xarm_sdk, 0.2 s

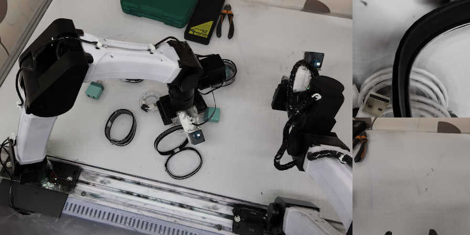R 340 -280 126, 91 6 -42, 7 -100 0, 28. L 234 -21 17, 0 1 -100, -56 83 1, 73. Camera -85 -81 698, 42 10 -90, 22 -98 0
right.set_servo_cartesian([339.8, -280.0, 126.2, 179.5, -65.2, 4.2])
right.set_gripper_position(253)
left.set_servo_cartesian([233.6, -20.9, 16.7, 179.5, 0.0, -146.0])
left.set_gripper_position(666)

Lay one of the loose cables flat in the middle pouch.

right.set_servo_cartesian([339.8, -280.0, 126.0, 179.6, -65.2, 4.1])
right.set_gripper_position(254)
left.set_servo_cartesian([234.7, -21.1, 13.8, 179.3, -0.2, -145.9])
left.set_gripper_position(661)
